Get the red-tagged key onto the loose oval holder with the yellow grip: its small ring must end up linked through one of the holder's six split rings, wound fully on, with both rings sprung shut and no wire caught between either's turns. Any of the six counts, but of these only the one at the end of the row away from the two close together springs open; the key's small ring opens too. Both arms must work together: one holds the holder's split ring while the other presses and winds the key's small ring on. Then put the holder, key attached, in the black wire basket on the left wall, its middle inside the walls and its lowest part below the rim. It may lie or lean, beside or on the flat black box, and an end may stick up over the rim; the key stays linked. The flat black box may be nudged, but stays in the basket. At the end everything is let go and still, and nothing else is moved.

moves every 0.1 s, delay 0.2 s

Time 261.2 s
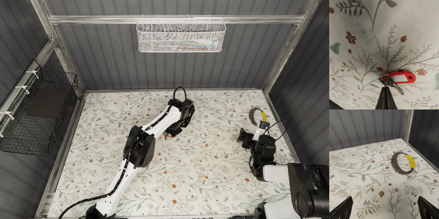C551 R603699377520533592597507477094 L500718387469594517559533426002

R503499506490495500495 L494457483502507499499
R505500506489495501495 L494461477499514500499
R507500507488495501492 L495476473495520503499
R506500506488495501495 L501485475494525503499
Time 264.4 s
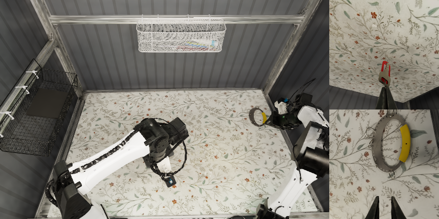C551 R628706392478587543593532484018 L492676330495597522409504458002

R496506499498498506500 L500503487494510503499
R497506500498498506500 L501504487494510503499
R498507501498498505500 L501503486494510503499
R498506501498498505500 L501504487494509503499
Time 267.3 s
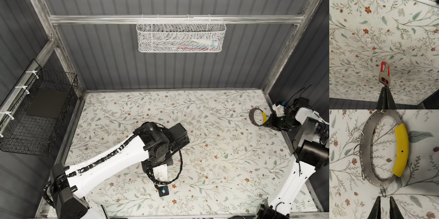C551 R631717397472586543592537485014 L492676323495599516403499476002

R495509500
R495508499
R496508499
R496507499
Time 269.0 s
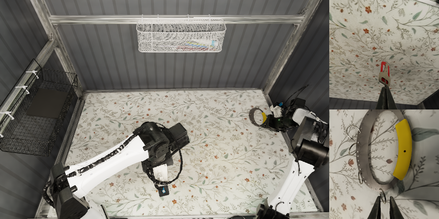C551 R630720397473587542592536485014 L492676323495599516403499476001

hold
hold
hold
hold
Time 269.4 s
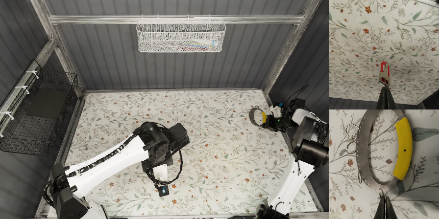C551 R630720397473587542592536485003 L492676323495599516403499476001

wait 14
R499496500
R499494500
R495492499500504500498
R491491498501508500498
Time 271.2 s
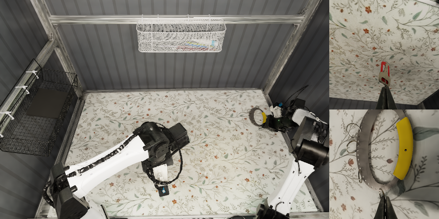C551 R629720397473587542592536485003 L492676323495599516403499476001

R483491496501514499498
R478491499503518498498
R477491502504522497498
R481491505506524496498
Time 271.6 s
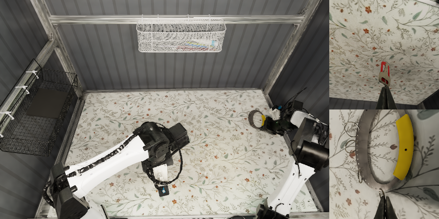C551 R624720392474588540590537476003 L492676323495599516403499476001

R491491510506522496498
R495490512507520496498
R498491513507518497498
R497491511506515497498
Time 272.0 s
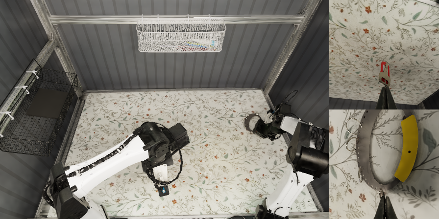C551 R615720388483589542584535460003 L492676323495599516403499476001

R498490511506513497498
R499491512506511497498
R501491512506508497498
R501491512506508497498
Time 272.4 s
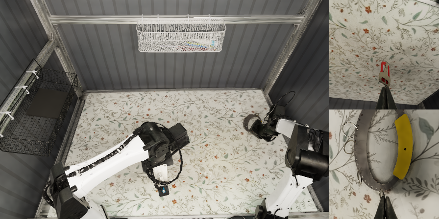C551 R612720387490589544579535449003 L492676323495599516403499476001

R499491511506508497498
R497491510506509497498
R498491511506507497498
R502491513506505497498
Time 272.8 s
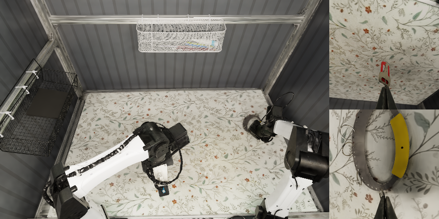C551 R611720386493589545575534443003 L492676323495599516403499476001

R504491514506504497498
R505491514506502497498
R504491513506502497498
R504491513506501497498
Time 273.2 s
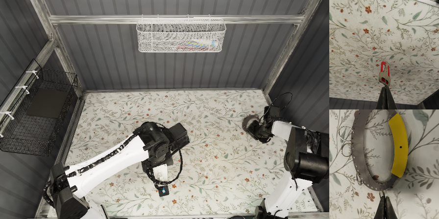C551 R610720386496589545572534440003 L492676323495599516403499476001

R503491512506501498498
R502493509505500498498
R501494507503500499498
R501496504
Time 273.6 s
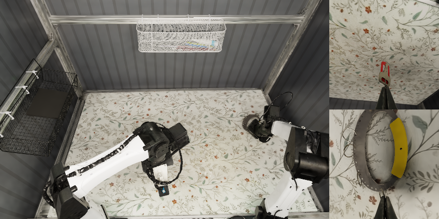C551 R611719388498588548572534440003 L492676323495599516403499476001

R500498502
hold
R500499501
R500498501
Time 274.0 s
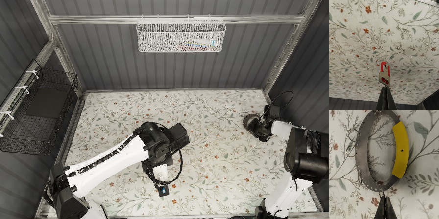C551 R611718389499587549573535441003 L492676323495599516403499476001

R500498501
R500498501
hold
hold
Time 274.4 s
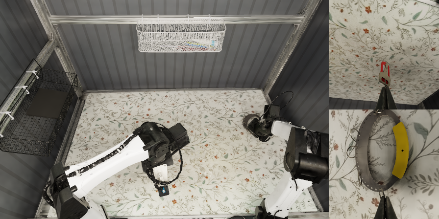C551 R611718389499587550573535441003 L492676323495599516403499476001

hold
hold
hold
hold
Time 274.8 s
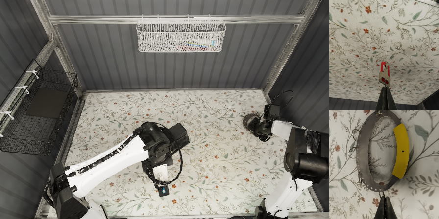C551 R611717390499587550573535441003 L492676323495599516403499476001

hold
hold
hold
hold
